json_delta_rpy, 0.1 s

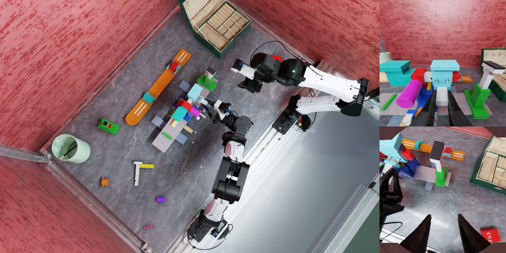R 258 -210 205, 53 18 -83, 34 -94 0, 47. L 311 -45 178, 100 7 2, 7 -100 1, 17. Camera 149 255 1323, 13 -16 -98, -77 -64 0

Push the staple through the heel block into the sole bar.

{"left": {"position": {"x": 1.2, "y": 0.2, "z": 0.1}, "grip": 0.00}}
